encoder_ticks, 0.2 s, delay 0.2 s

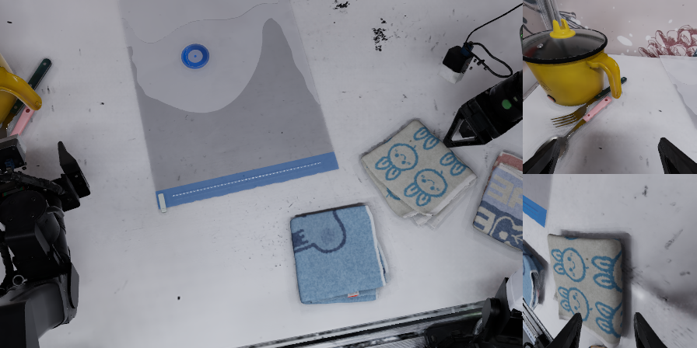R joints -19 114 79 -70 -29 -49, 313 -327 57, -5 53 -85, 42 -75 -50, 46. L joints 1 86 17 52 -7 -4, 374 328 102, 94 14 -31, 15 -99 2, 91. Camera -50 60 1046, 34 -6 -94, -18 -98 0
1832,3340,2947,1251,1715,1488,46,2057,3032,2242,2638,1963,2005,91

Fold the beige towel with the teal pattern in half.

1839,3366,2970,1167,1720,1455,46,2057,3032,2242,2638,1963,2005,91
